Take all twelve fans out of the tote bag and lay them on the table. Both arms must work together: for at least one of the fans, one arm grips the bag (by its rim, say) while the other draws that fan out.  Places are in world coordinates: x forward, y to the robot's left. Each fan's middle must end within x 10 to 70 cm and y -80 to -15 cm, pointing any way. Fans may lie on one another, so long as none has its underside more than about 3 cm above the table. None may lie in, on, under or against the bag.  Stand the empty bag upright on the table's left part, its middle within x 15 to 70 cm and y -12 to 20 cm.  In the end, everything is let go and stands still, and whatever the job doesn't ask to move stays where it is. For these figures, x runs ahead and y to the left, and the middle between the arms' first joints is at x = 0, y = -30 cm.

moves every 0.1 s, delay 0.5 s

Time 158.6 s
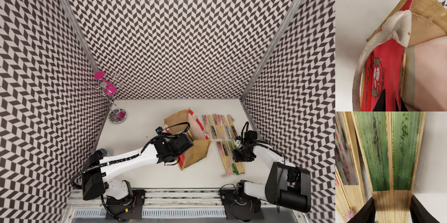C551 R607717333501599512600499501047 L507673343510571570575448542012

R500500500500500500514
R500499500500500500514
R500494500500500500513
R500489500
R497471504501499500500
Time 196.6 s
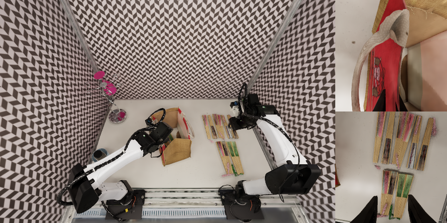C551 R588665365491592537598500522043 L492673350508575565586461534011

R463481497501497500500 L503500487500497495490
R462488491499497500500 L495501488
R460494483497496500500 L492502489499502499490
R457496480497496500500 L491502489499504499490
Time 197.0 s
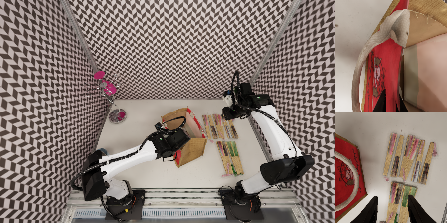C551 R577653374488589545596499527043 L507673346508572569577452541011

R455496479497495501500 L493503490498504501490
R455495480497495501500 L495505491498504502490
R456495481497496501500 L497507492497504503490
R455496481497496501500 L497507492497504503490
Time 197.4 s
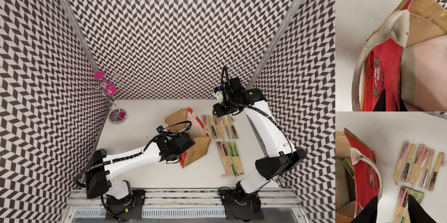C551 R563649372483589542593501536043 L508672345508570571573447544011

R460496482497496501500 L497507492497504503490
R465496484497497501500 L497507492497504503490
R476495489 L497506492497504503490
R482495492499500501500 L499505493497504503490
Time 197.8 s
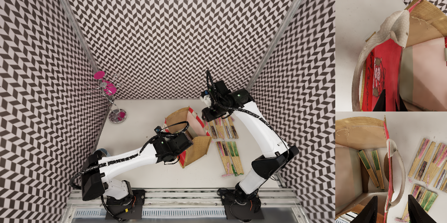C551 R547650364478591535589504545043 L507671344510569572572445543011

R491495496 L500504494498504502490
R495495499 L501505495498503502490
R498495500 L501504495498502501490
R497495500 L502502496
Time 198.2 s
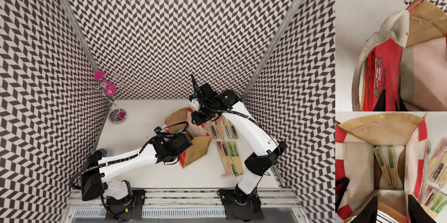C551 R534650359475593528586507551043 L506671344510569571572446543011

R497495500 L502502497
R497495501 L502501498
R498494501
R499495502
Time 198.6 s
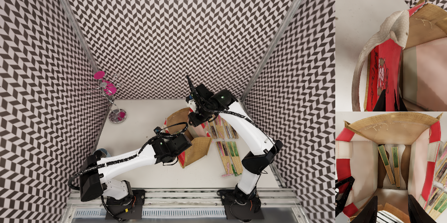C551 R533650358476593527585508551043 L505672343509570571574448542011

R500498501
hold
hold
hold
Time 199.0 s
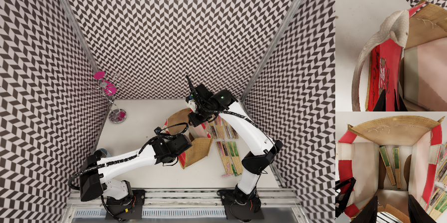C551 R532650357475593528586508551043 L506672342510571570575448542011

R500512499498501498500
R500523498496501496500
R499549494492501492500
R498565493489502490500
R498573496490501491500
R497571501493500493500
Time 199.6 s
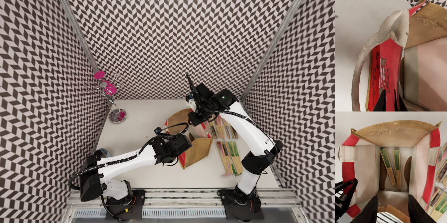C551 R532649358475592528586508550043 L506673342510571570575448542011

R498569509497497495500
R498567513500495497500
R499563517503493499500
R500560518504492500500
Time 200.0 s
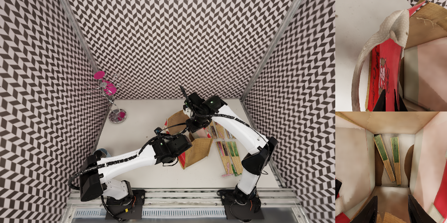C551 R532669353487598515587504549043 L506673342510571570575448542011

R499546518504493501500
R499535517504494501500
R498518514504495502500
R500508509503497502500
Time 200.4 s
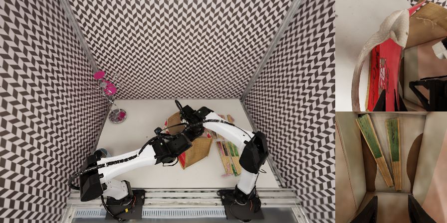C551 R533692353493599508586501551043 L506673342510571570575448542011

R502504505
R504504502
R505504500
R506504500
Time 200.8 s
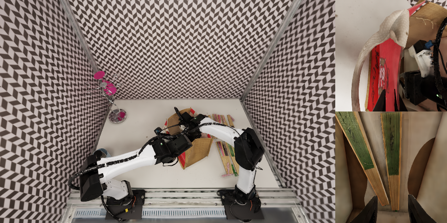C551 R532704357493599510583500556043 L506672342510571570574448542011

R505503500
R503501500
hold
hold
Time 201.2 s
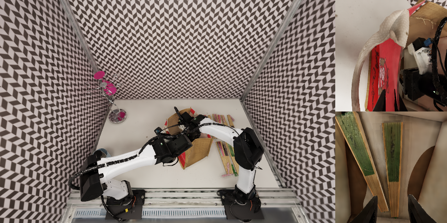C551 R532705358491599512582500557043 L506673342510571570574448542011

hold
hold
hold
hold
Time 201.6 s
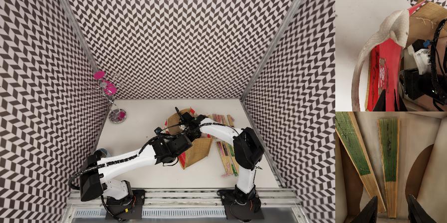C551 R533706358492599511582500557043 L506673342510571570574448542011

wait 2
R500504498500500500494
R500509496501500499494
R500517494
R499522495
R498523499
R496524502
R494520504503500501500
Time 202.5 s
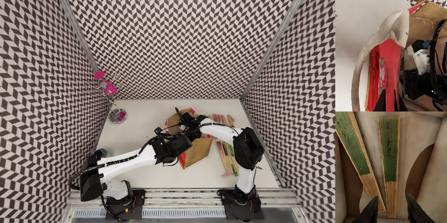C551 R534707358493599511582500557038 L506673342510571570574448542011

R495518504
R495513503
R496509502
R497506501
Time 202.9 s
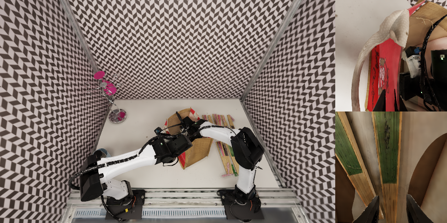C551 R535714356493599510582500557038 L506673342510571570574448542011

R498506499
R499506499
R499506499
R500504499500501499462
